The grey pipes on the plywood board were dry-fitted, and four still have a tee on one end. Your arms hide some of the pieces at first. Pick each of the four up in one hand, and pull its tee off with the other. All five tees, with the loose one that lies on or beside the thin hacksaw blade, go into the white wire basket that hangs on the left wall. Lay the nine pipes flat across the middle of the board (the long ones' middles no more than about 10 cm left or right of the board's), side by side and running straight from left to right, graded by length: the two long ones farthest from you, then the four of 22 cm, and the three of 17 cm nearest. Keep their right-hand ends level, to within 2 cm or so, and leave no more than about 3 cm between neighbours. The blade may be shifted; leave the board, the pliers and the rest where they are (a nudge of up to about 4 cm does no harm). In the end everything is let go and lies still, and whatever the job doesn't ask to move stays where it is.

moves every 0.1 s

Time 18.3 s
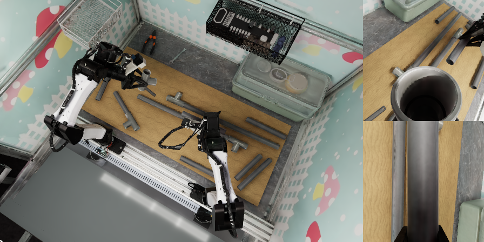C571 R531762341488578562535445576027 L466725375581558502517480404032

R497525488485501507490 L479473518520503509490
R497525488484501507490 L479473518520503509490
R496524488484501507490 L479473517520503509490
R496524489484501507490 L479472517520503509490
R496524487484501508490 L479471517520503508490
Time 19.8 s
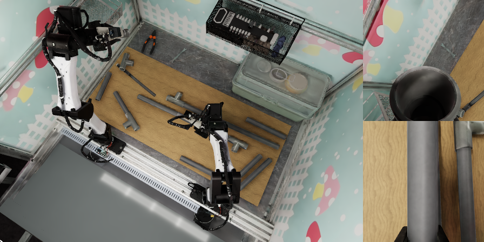C571 R524776343463586534548486587027 L442692408562555555514562422032

R497522483487500505490 L488485514514503505490
R498522483489499504490 L489485514514503504490
R498524484489499503490 L488483517515502504490
R500523484490500502490 L493485511512503503490
R500522483491499501490 L495486509511503502490
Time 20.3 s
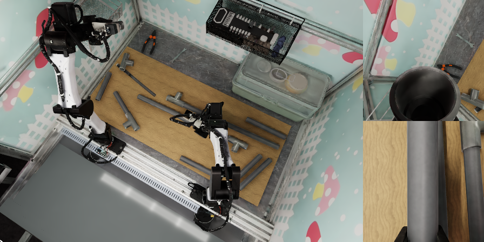C571 R523779343458585531549493587027 L437690415558551563510573432032

R501523482491499501490 L495488508510503502490
R501525481490499500490 L494489508509502502490
R501526480490499500490 L495491507508502501490
R501525480490499500490 L496494507506502501490
R501524479491499500490 L496495507506502501490
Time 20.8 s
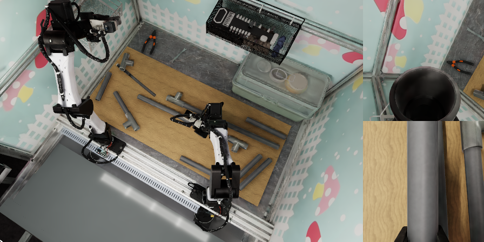C571 R523781344457585531549493587027 L434688419556548568508578438032

R501524480491499499490 L497493506506502501490
R501524479490499499490 L497494506506502501490
R501522480490499499490 L498494503504502501490
R501521480490499499490 L499496502503503500490
R502520479490499499490 L500496499502503500490
